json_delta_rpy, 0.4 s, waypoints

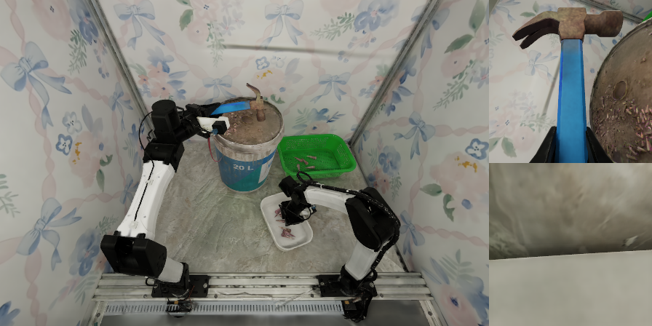R 250 -115 17, -7 17 -98, -96 -28 2, 30. L 430 160 479, 72 -69 -2, -21 -19 -96, 25. Camera -119 78 884, 63 -1 -78, 0 -100 1

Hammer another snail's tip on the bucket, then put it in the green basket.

{"right": {"position": {"x": 0.8, "y": -0.2, "z": -1.3}, "rotation": {"roll": 0.1, "pitch": -0.4, "yaw": -0.3}, "grip": 0.00}, "left": {"position": {"x": -0.2, "y": -0.1, "z": 0.1}, "grip": 0.00}}
